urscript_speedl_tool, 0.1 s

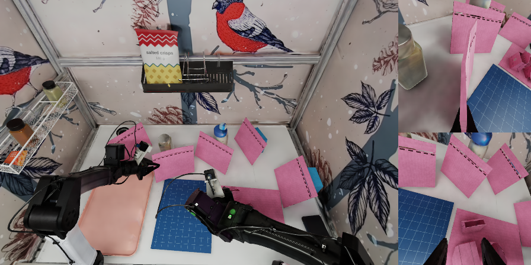R 55 679 332, 8 59 80, 96 -26 9, 42. L -201 765 499, 82 44 37, 52 -28 -81, 2. Camera 875, -1 74 67, 100 2 0

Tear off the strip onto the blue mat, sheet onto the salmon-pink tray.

speedl(in_tool([0.044, -0.026, -0.007, 0.18, 0.37, -0.58]), a=5) # right
rq_move(141) # right
speedl(in_tool([0.022, 0.035, -0.023, 0.22, 0.01, 0.64]), a=5) # left
rq_move(255) # left
